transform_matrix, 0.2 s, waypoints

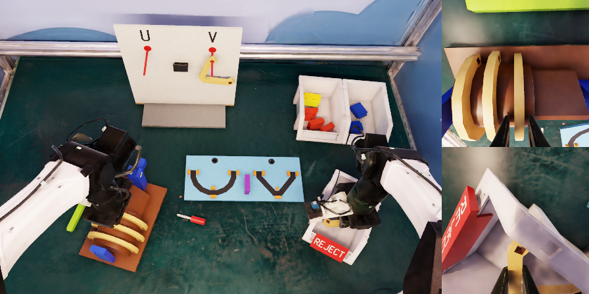R 245 -320 48, -14 8 -99, 99 11 -13, 13. L 258 195 81, 0 0 -100, 95 -30 0, 21. Camera -2 -3 859, 48 -4 -88, -2 -100 3
right matrix: -0.098 0.986 -0.138 0.245 0.991 0.109 0.078 -0.320 0.092 -0.129 -0.987 0.048; gripper: 0.013
left matrix: 0.298 0.954 -0.003 0.258 0.954 -0.298 0.000 0.195 -0.001 -0.003 -1.000 0.081; gripper: 0.021

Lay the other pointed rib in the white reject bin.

right matrix: -0.103 0.982 -0.156 0.242 0.988 0.118 0.095 -0.316 0.112 -0.144 -0.983 0.046; gripper: 0.000
left matrix: 0.297 0.955 -0.002 0.258 0.955 -0.297 0.000 0.194 -0.001 -0.002 -1.000 0.081
